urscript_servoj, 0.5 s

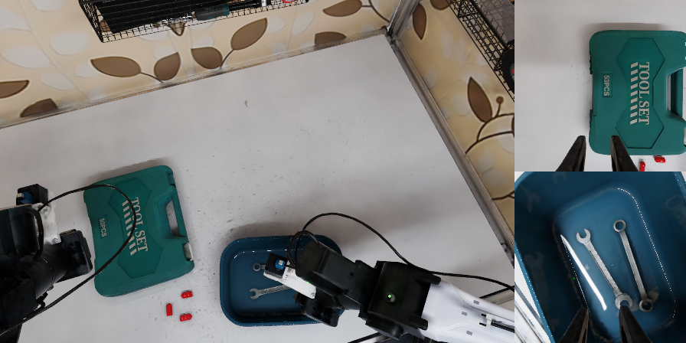R joints 47 72 40 -36 -7 -3, 170 -91 80, 17 37 -91, 79 -61 -10, 29. L joints -8 84 69 -50 -3 -7, 348 269 169, 44 0 -90, 0 -100 0, 26. Camera 159 -4 768, 35 -10 -93, -29 -96 0
servoj([0.8206, 1.2577, 0.7053, -0.6290, -0.1150, -0.0564]) # right
rq_move(175) # right
servoj([-0.1481, 1.4684, 1.1999, -0.8796, -0.0562, -0.1151]) # left
rq_move(183) # left

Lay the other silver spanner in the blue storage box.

servoj([0.9542, 1.1937, 0.8914, -0.9760, 0.1849, 0.7969]) # right
rq_move(152) # right
rq_move(181) # left
